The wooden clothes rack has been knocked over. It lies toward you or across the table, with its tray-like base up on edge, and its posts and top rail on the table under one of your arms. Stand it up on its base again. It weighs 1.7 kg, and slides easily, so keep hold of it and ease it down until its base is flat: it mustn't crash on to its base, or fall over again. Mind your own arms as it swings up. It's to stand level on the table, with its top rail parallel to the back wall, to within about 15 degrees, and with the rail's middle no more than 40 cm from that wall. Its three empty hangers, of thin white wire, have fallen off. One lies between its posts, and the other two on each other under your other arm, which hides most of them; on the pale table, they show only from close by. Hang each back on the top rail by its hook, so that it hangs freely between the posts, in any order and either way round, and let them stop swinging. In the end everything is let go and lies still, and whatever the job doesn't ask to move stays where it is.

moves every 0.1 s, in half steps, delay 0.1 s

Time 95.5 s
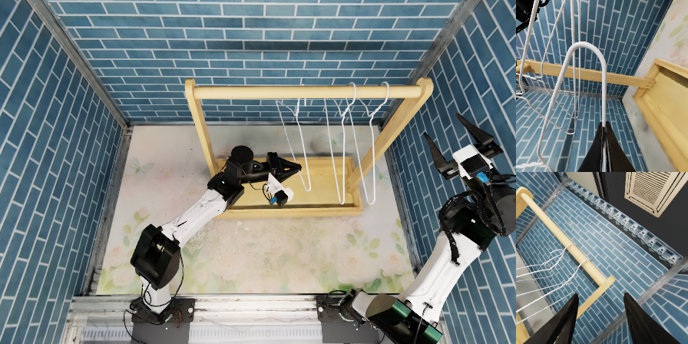C563 R591614335445477580567431526058 L528684347599507514496598482004

L509484516526518490497
L510484520524518490497
L505488522522514491497
L504492520520512492497
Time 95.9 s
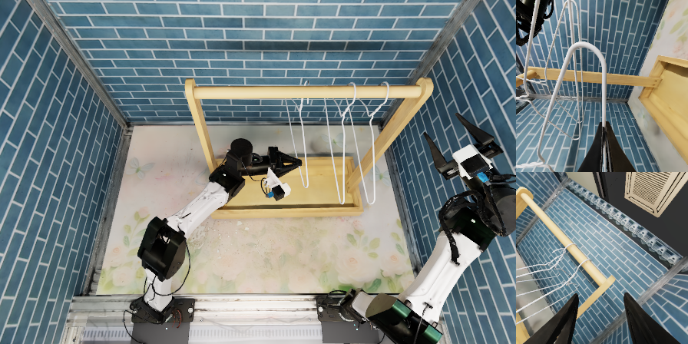C563 R591614335445477580567431526058 L528683350600504508497599490004

L503494518519512492497
L505494517519512492497
L506494519519510492497
L505496515515508493497
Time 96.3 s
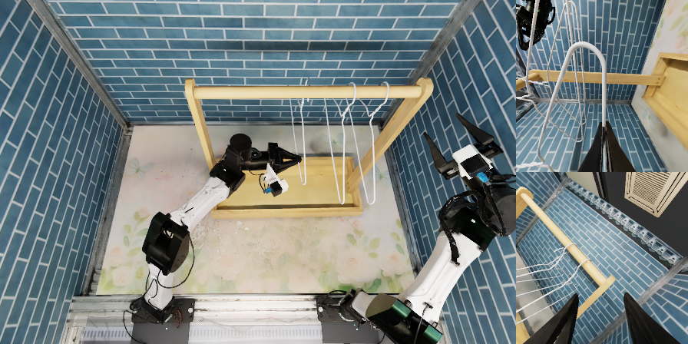C563 R591614335445477580567431526058 L528683353600502504499600494004

L505496509513506494497
L504496505511504495497
L503494503511502495497
L504494505509502495497
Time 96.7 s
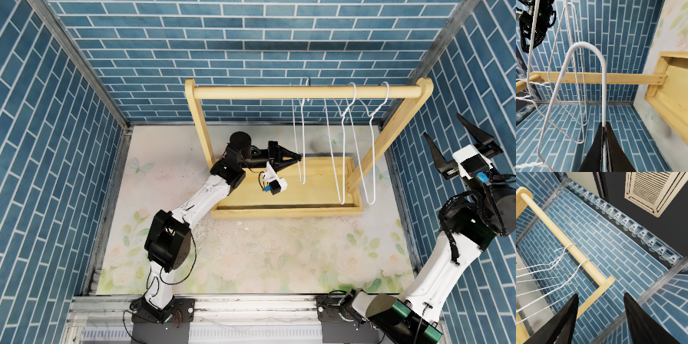C563 R591614335445477580567431526058 L529683353600501503499600495004

L504496505509502495497
L504498505508502498497
L504500505
hold
